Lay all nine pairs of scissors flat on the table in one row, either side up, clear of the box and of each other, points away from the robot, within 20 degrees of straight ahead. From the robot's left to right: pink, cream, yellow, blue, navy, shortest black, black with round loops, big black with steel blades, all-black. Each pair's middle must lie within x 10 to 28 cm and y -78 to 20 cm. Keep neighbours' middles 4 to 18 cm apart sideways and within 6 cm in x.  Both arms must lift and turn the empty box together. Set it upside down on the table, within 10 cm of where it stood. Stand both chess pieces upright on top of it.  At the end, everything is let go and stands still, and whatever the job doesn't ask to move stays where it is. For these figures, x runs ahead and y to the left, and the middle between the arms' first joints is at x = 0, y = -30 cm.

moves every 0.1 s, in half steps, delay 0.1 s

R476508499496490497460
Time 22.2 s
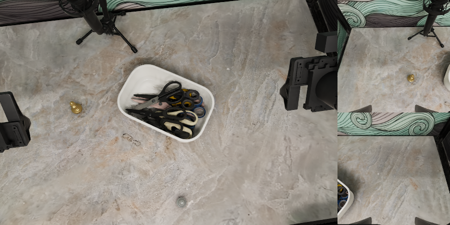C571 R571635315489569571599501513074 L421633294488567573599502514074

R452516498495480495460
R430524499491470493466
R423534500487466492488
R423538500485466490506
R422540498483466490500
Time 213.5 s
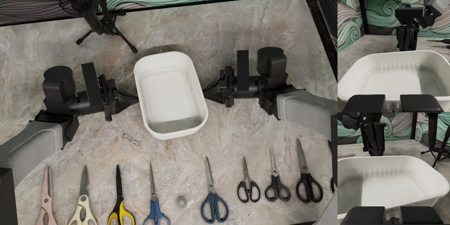C571 R520675328403521509509502600000 L482668322593520530530502405000

R473520472511486508500 L530548470506514501500
R472528468505484507500 L529552464502512502500
R472530466501484506500 L529548462500512502500
R472520468499484506500 L529536464498512500500
R472510470497484504500 L529526467496510499500
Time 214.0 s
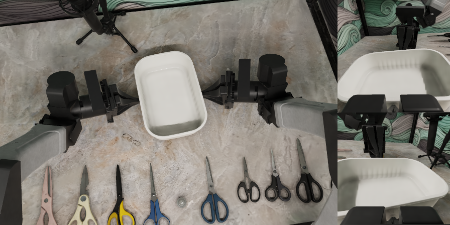C571 R521678328402518511510491599000 L482673322593519530529510405000

R486504472496484503500 L515522466494510499500
R499504476496484503500 L503522462494510499500
R506498483499484504500 L493520461494510499500
R507492495503488506500 L493516465494510499500
R509486509504494501500 L489512476492506501500
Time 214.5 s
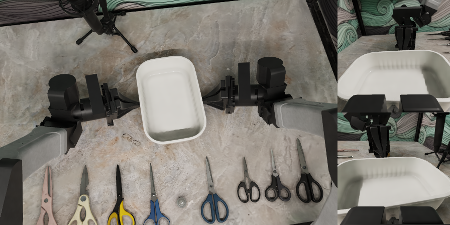C571 R521680324402518505505496600000 L483674320594519527526509404000

R512484518501496496500 L488510484488504502500
R515480526503500494500 L485504494489502505500
R517472539509502493500 L483492508496500503500
R515470540507504491500 L483488518497500504500
R513468542508504489500 L485492518495498505500
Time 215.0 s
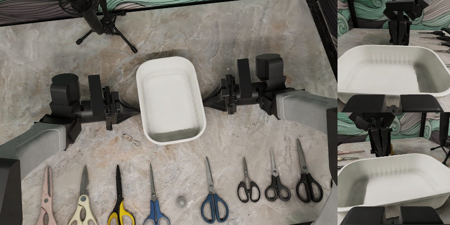C571 R522680322402521500501507600000 L482677316595524521522498402000

R511472540511504491500 L488494517
R509478538517506492500 L489500511
R510484532515506494500 L489506507
R510486530513506494500 L489508505
R510486528513506496500 L489508505
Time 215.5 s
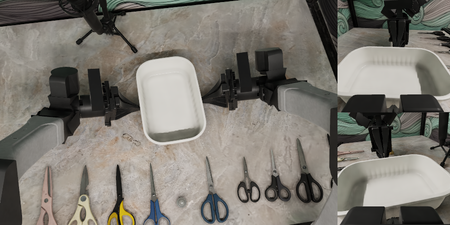C571 R522678324403523498500508600000 L482675318595525520521498402000

R510486528513506496500 L489508505
R509486523511506495500 L492506503
R506486519508504497500 L496506503
R503490510 L498506502
R501498504 L500506500
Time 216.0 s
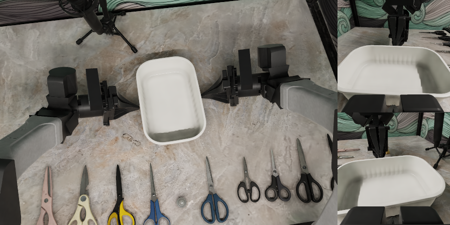C571 R523676327403525502503503600000 L481675318594526521522498403000

L500504500
R500504498
R501502496
R500502498
hold
hold
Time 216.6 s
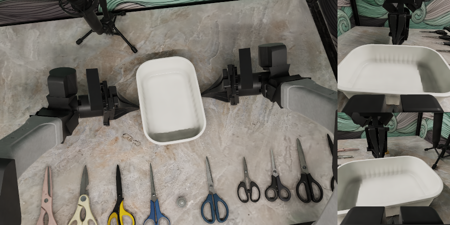C571 R524676328403525503503502600000 L480676318594526522523498403000

hold
R487502488 L510502501498506500500
R477504477 L520504503498512500500
R469506472 L529500506502512500500
R465512463488498498500 L535494507508510499500
R462512467488498498500 L542490502506508497500
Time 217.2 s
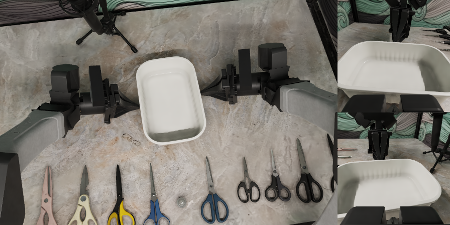C571 R522675328403524504504498600000 L481678320594528519521495402000

R465512471490500499500 L542492500504506497500
R470512470488498498500 L535494495
R471512462486494498500 L534494488496506497500
R471500460487492504500 L534482486499508494500
R471488460489492509500 L534470486499508490500
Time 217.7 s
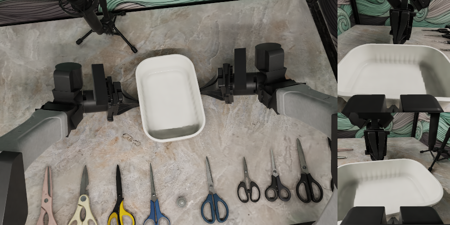C571 R520675330404526508508498600000 L482677322594527521522498403000

R473474458490492513500 L537456483500510486500
R474460452488488517500 L538446475498512482500
R475450446485486518500 L538436469497514479500
R475446444485484520500 L539428461493516479500
R476444440479484519500 L540420457489518478500
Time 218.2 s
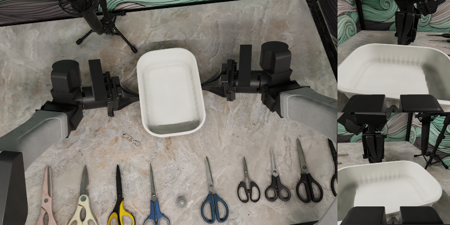C571 R521670331403521514513497599000 L483674325594523525526499403000

R480446439475484521500 L542410457489520478500
R482448439469484520500 L542400457487520476500
R486454438463484517500 L544392459487518476500
R490460438455486516500 L544388459481518477500
R490460440453486516500 L542388457475518478500
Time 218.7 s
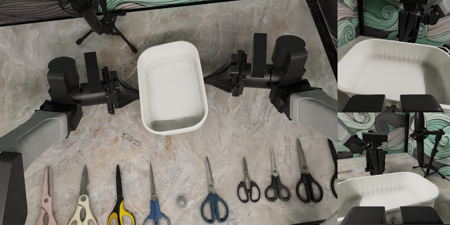C571 R522657330402512514515505599000 L485667324596515523525487404000

R492462440450486515500 L544388459471518478500
R493464443448488515500 L545384466470518480500
R493464445446488515500 L545384468468516480500
R493466445444488513500 L545388466470516482500
R493472443442488512500 L545396462466516483500
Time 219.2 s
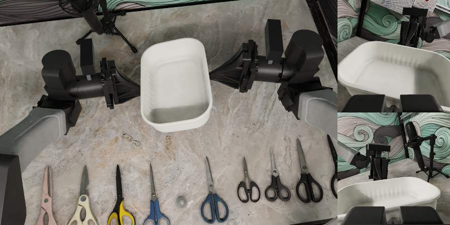C571 R524648329401506514516527595000 L487658323598509520522463409000

R493472447444488513500 L545400462466516483500
R493474449444488511500 L545402464468514484500
R491478448442488510500 L545408464466514485500
R488482452446488511500 L545418464463514487500
R488482454446490511500 L543422463463514487500
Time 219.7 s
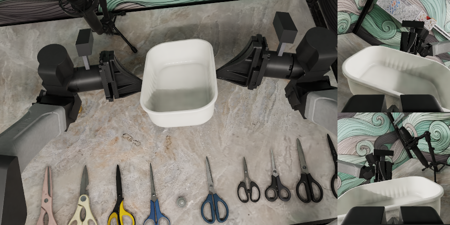C571 R527641327401502515514552584000 L489650322598505519518441421000

R488490456442490508500 L543428463463512487500
R486496456442490508500 L543436463463512487500
R483500459444490509500 L541444465463510487500
R481504461444490509500 L541452467461508487500
R480512465442490508500 L539462467457508488500
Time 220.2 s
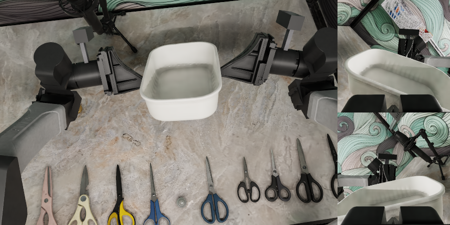C571 R528637325401499517511572568000 L490643321598501518513424436000

R478518467442492508500 L539472467455506490500
R478526469440492508500 L539478467455504490500
R477532473438494508500 L538484469455502490500
R477536475436496508500 L538488469453500490500
R477536477436498508500 L538488469453498488500
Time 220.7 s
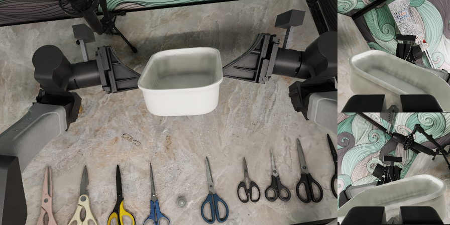C571 R528634323402497518506587549000 L490641320598500520508410457000

R474534480438500508500 L540484471455496488500
R474534482440502508500 L540482475453494490500
R474534482442504508500 L540478475455492490500
R474534480442504508500 L542472475457490490500
R472530480442506508500 L540466475461488491500
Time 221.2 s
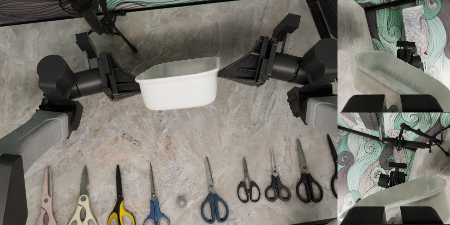C571 R528635323403498525503597522000 L491644319597502526505401486000

R473526478444506509500 L540454475465488489500
R475520475447506507500 L538444473467488490500
R476514471449504507500 L538442473467488490500
R474510468451504506500 L538442473467488492500
R472510466451504506500 L538446475467490494500
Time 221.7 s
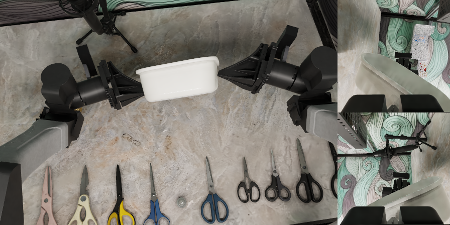C571 R529638325407502537500600492000 L491645318593508536502401515000

R470510466453502504500 L538450473469490494500
R468510466455500504500 L536452472471488494500
R467510463455500502500 L534452470470488496500
R465510463456500500500 L534452470470490496500
R465510461456498498500 L534450470470490498500
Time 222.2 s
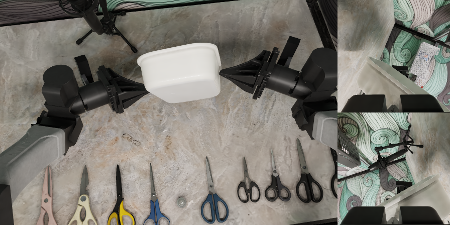C571 R530638325412513545496593465000 L491645319587520546499409542000

R463508463458498498500 L534450468472490498500
R462506467460498495500 L534448468474490499500
R462500471465498493500 L536446469474490499500
R463494475469496492500 L539446467474490501500
R464490479471496490500 L540444469476492501500
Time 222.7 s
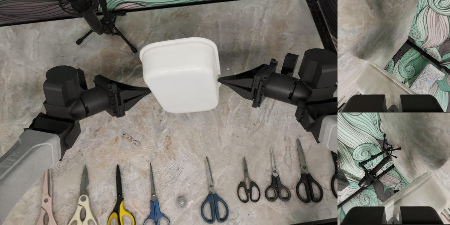C571 R530642323418534545497577436000 L491648318577539550495425566000

R464492481473496490500 L540438475480494501500
R466496483473494488500 L539430483482494500500
R466502483471494488500 L538426485484496498500
R467508488472492486500 L538424487484498496500
R467518492472492486500 L538428489485500494500
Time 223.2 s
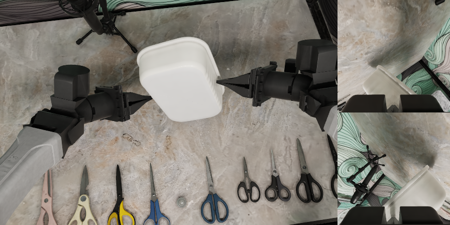C571 R529642321424553538501559419000 L491652316566561544493447585000

R468530496469490488500 L537434493483502492500
R471538494467490490500 L539444493481504489500
R471540494467490492500 L543456494479506489500
R467528492476490497500 L544464490484508486500
R465520493478488499500 L544468490484510486500
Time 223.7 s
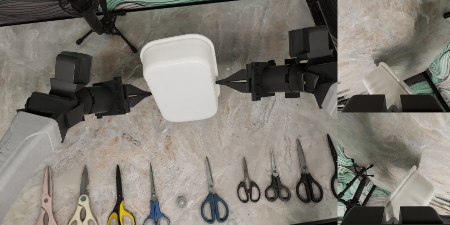C571 R530646322431568526504540408000 L490650317560572536489463592000

R465518491476488501500 L544470488482510483500
R465518493475488503500 L544468490484510484500
R465518491477490503500 L542466489484510482500
R465514489485490506500 L542460489492512481500
R463510487491490507500 L542456489499512480500
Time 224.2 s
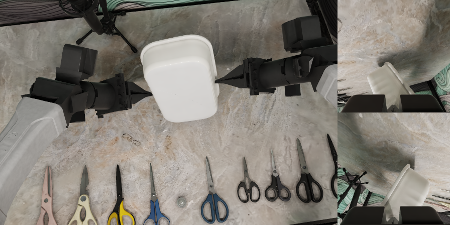C571 R530648323434574517505527404000 L490652318558577526488477596000

R464510485491488507500 L540452487503512480500
R464510485491488509500 L540452485503512480500
R464510485491488509500 L540452485503512480500
R466508481493490509500 L543452483503512480500
R468502482495490509500 L545452484503512480500
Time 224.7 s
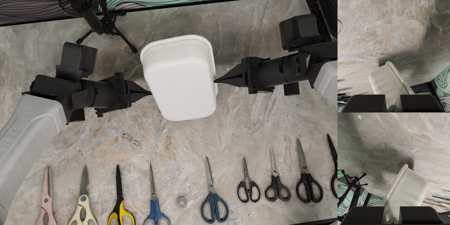C571 R530649324435574516506525403000 L490653318558578526487478597000

R468502482495490509500 L545452484503512480500
R468500482495490509500 L545452484503512480500
R470484470495490507500 L545436482502512482500
R471468458495490507500 L545418482502512482500
R474458440497492506500 L549410464506512483500
R475444430501492506500 L552408446508512483500
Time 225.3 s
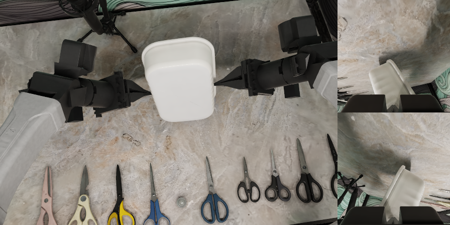C571 R530649322436576513506522403000 L489651318557579524487480597000

R475450412501492506500 L553418418506514485500
R480474405497492506500 L556420398508516485500
R483496403493494505500 L557430389506520485500
R483508403490494503500 L557440389506520485500
R483508403492494503500 L557442389504522482500
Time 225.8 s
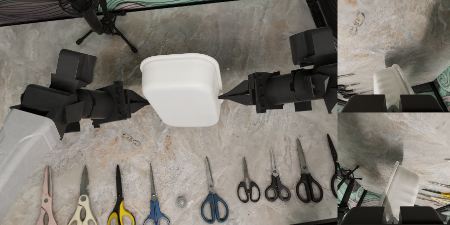C571 R530641309437576517507527404000 L490647308554580525488478597000

R482506405492494503500 L557440389505524480500
R484514407491496505500 L559448391507526479500
R484526411491496505500 L559460393507526477500
R483548431491496505500 L558482409505524476500
R482562451491494505500 L556498427503522476500
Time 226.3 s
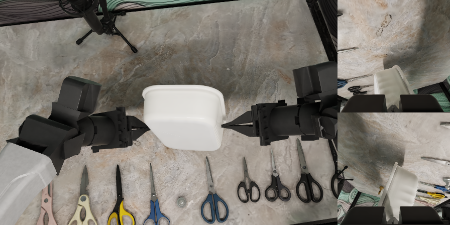C571 R531643294439578517507527404000 L491649295551582524492476597000

R480566467491494505500 L554502441501522478500
R482564471489494505500 L556500445501522478500
R480540481488496502500 L556478457499520478500
R480524485486496502500 L555464463495520477500
R480524501482496500500 L554462477491518479500
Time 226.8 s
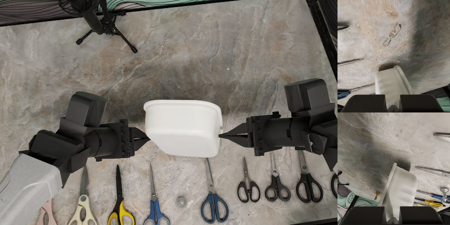C571 R531652292440578518508528404000 L491657292550583525493475597000

R478524517480496497500 L553462493488516480500
R477522533480496497500 L554460517490512481500
R500500500500500500500 L500500500500500500500
R500500500500500500500 L500500500500500500500
R504500472 L508498489
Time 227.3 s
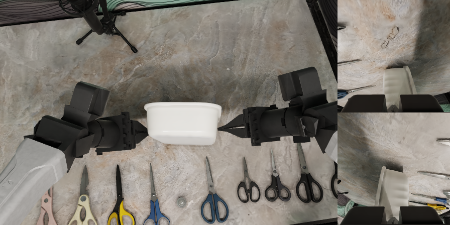C571 R531654296444582515507522403000 L491658295547586520492481598000

R503506478 L507492491
R503510480 L509492493
R502512484 L509492493
R502514484 L509490493
R502514484 L509492493
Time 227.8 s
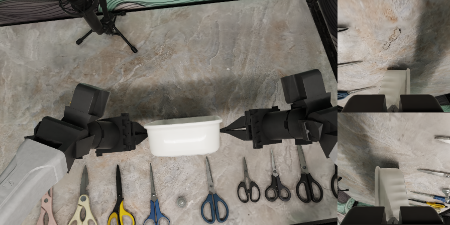C571 R531652295444581515507523403000 L491658295547586520493482598000

R502514484 L509492495
R502514486 L509492495
R501510492 L507492495
R501508496 L507492495
R500506498 L507492495
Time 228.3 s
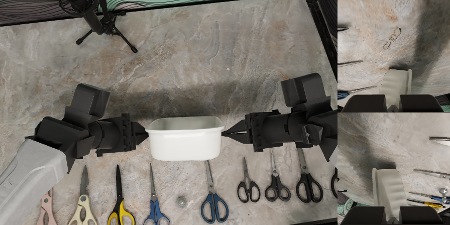C571 R532654293444582514507522403000 L491658295547586520493482598000

R500506498 L506492497
R492504499500498500500 L513492496502504498500
R484502500 L521490495502506498500
R476498501502494498500 L527486495504508499500
R469494502504492499500 L535482495506510499500
R467484502506490499500 L540474491504512497500
R467474504506488501500 L544466486503516494500
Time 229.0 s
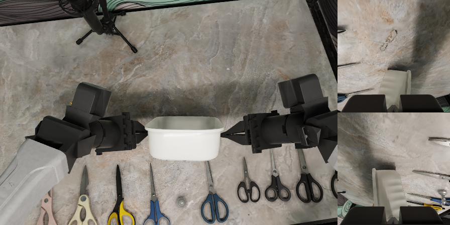C571 R531654292446583515508522403000 L490658296543588522493479597000

R469466506507486507500 L547452484504520488500
R470458510509484511500 L548436486506524483500
R470450512514474516500 L548426490511534477500
R468444516517468520500 L548424490516540474500
R464444528525458525500 L547428496520550472500
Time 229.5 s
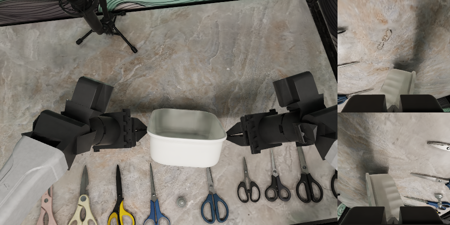C571 R531655292450586512515523404000 L490653297539589524497475597000

R463442535529452528500 L545436498522558473500
R459440547532446531500 L543450508522562475500
R458436557534444533500 L539472513521564477500
R455436565536444535500 L534492517521562481500
R455434567537444537500 L530502518520562483500
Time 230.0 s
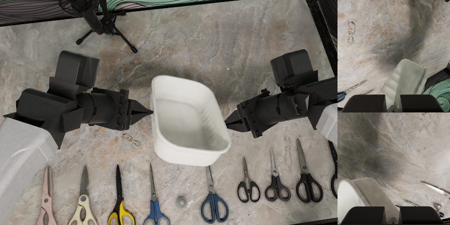C571 R531656300447585509538533413000 L491643304551581528518458589000

R453432566537444539500 L527504522522562485500
R451432564537444541500 L527506522522560485500
R452432544529456540500 L527508506516546486500
R451432536527460540500 L528512504514542488500
R451430532523462539500 L527512506512540487500
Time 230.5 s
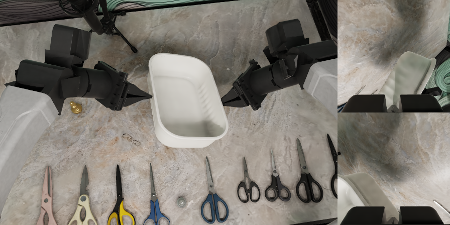C571 R530656313442581506557546432000 L491642313561575525538444574000

R449432536523464539500 L524514513512536487500
R450432526517470539500 L524520503505530491500
R451432518517470539500 L522522499505528493500
R451432518515472538500 L522522501505528493500
R449432517517472541500 L522522505507526493500
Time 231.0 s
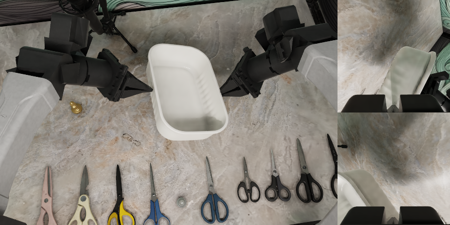C571 R530656319439579504565553446000 L491640316567570523546436561000

R450434515515472540500 L520526505505526493500
R450434512513474538500 L518528502503522492500
R448434511513474538500 L518528502505522493500
R450434510515474540500 L518530502505522495500
R451434506511478540500 L518530502503518496500
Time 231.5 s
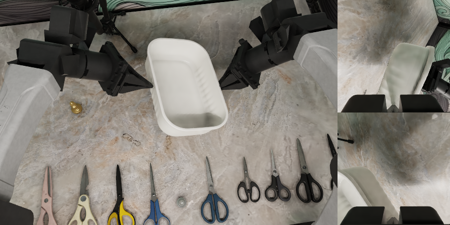C571 R529656323437577503569559458000 L491640318572567521550430550000

R452436500505482537500 L518530500498512498500
R450436495501488534500 L517532496494508497500
R450436495501490534500 L516532498492506499500
R450436495501490534500 L516532498492506499500
R450436495501490534500 L516532498492506499500
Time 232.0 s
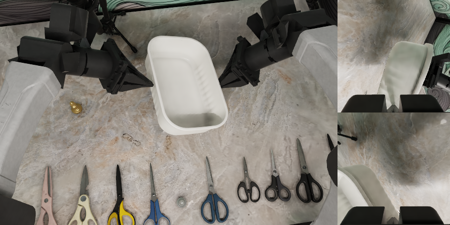C571 R529656324435576502570561463000 L491639319573565520552427545000

R450436495501492534500 L516532498492506499500
R450436495499492534500 L516534498492506499500
R450438495499492534500 L516536498492504499500
R450440497499492534500 L514540498492504499500
R452446498499492534500 L514550498490504499500
R452452498499492534500 L515560496490504499500
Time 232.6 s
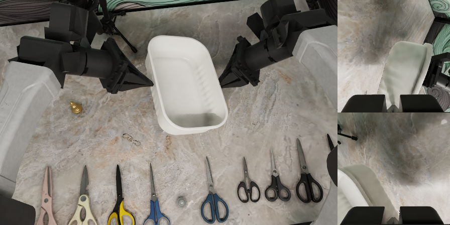C571 R529656324435576502570561464000 L492639319574564521552427544000

R450460495499492534500 L515572494488504500500
R450466493498492534500 L513582490486504502500
R449472487496492534500 L516584488486504502500
R449472487494492533500 L518586488486506502500
R450472485494490533500 L518586488486506502500
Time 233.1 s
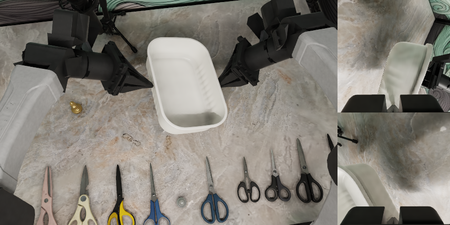C571 R530658325435576504570562465000 L491644320574564522551426544000

R450472485494490533500 L518586488488506502500
R448474485494490533500 L518590486486504502500
R448472485494490533500 L518588484484504502500
R446470485494492533500 L518580484484504502500
R446464485494492533500 L520568485486504502500
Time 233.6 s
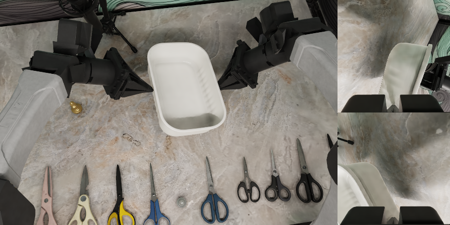C571 R531662326435576504570562466000 L491651321574564522551426543000

R446462483492492533500 L520564485486506502500
R446460485492492533500 L520562487488506500500
R446462485492492533500 L520566487488504500500
R446462485492490533500 L520562485488504500500
R444462482492490533500 L523558481486506500500
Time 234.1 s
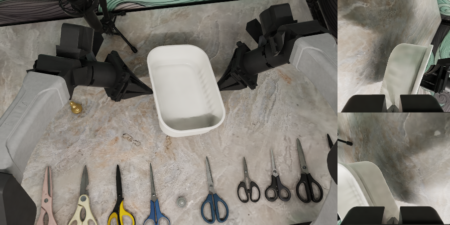C571 R531663326435576505570563466000 L490655321574564522552426543000

R444464484492490533500 L522554483486506500500
R444462482492490533500 L522548483488506498500
R444462482492490533500 L524544483488506498500
R444460482492490533500 L524540483488506498500
R444460482492490533500 L524538483488506498500
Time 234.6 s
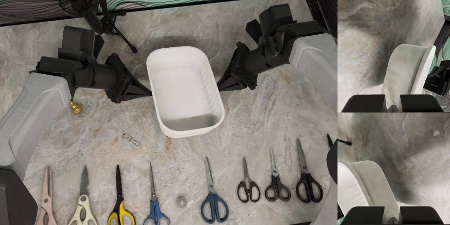C571 R531664326435576504570562465000 L490657321573565521552427544000

R444460482492490533500 L524538483488506498500
R444460482492490533500 L524536483490506499500
R444460484492490533500 L524536483490506497500
R444462484492490533500 L525536481488506496500
R444460484494490533500 L525534481488506496500
